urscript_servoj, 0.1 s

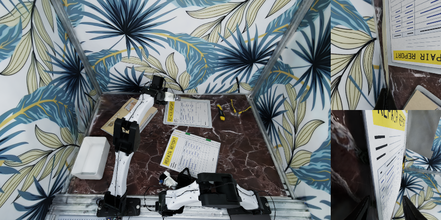R joints 91 130 77 -80 61 47, 143 -21 52, 87 -32 -38, 36 -13 93, 50. L joints -21 134 126 -37 9 84, 577 67 164, 59 -38 -71, -72 15 -68, 2. Camera -105 79 896, 62 0 -79, -1 -100 -1
servoj([1.5854, 2.2745, 1.3501, -1.4005, 1.0625, 0.8286]) # right
rq_move(117) # right
servoj([-0.3675, 2.3318, 2.1917, -0.6503, 0.1496, 1.4605]) # left
rq_move(249) # left

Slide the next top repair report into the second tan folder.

rq_move(127) # right
rq_move(255) # left
